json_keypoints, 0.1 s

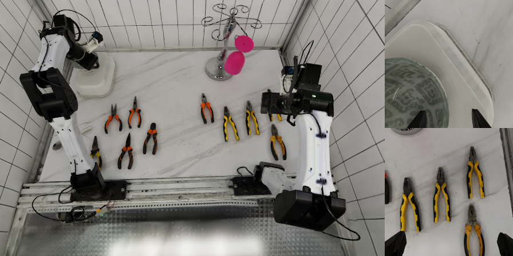R 230 -346 226, 55 -5 -83, -9 -100 0, 93. L 528 374 142, 42 -8 -91, -59 -78 -20, 43. Camera -183 -34 845, 47 -2 -88, -4 -100 1
{"right": {"points": [163.2, -339.9, 325.8, 234.8, -290.0, 225.9, 224.2, -402.6, 226.1]}, "left": {"points": [477.7, 383.3, 250.7, 509.0, 349.1, 135.5, 546.3, 398.5, 148.4]}}

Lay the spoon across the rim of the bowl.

{"right": {"points": [163.3, -339.9, 325.7, 234.9, -289.9, 225.8, 224.3, -402.6, 226.0]}, "left": {"points": [445.7, 380.8, 278.4, 479.3, 350.7, 162.7, 500.4, 410.9, 171.0]}}
